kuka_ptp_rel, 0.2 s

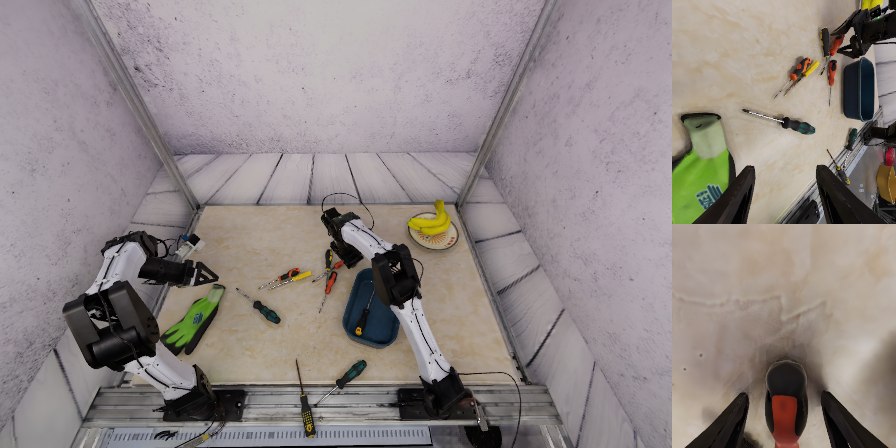R joints 30 145 126 -66 11 83, 464 -87 15, 19 -12 -97, -81 -58 -8, 61. L joints 27 97 77 -77 42 40, 299 334 158, 22 -64 -74, -25 -77 59, 51. Camera -131 -44 889, 66 0 -75, 0 -100 -1

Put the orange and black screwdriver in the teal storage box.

R: GRIP(61.4)
L: GRIP(50.8)
